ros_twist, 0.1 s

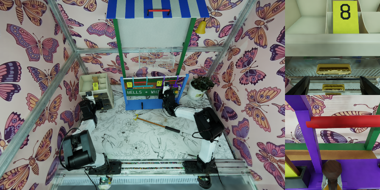R 518 -106 202, 98 3 -19, 3 -100 -1, 26. L 420 417 196, 94 14 -31, 15 -99 1, 75. Camera -115 62 903, 63 0 -78, -1 -100 -1

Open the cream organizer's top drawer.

right_twist: {linear: {x: -0.060, y: -0.012, z: -0.014}, angular: {x: -0.02, y: 0.03, z: -0.01}}
right_gripper: {position: 0.026}
left_twist: {linear: {x: -0.004, y: -0.001, z: 0.000}, angular: {x: 0.00, y: 0.00, z: 0.00}}
left_gripper: {position: 0.076}
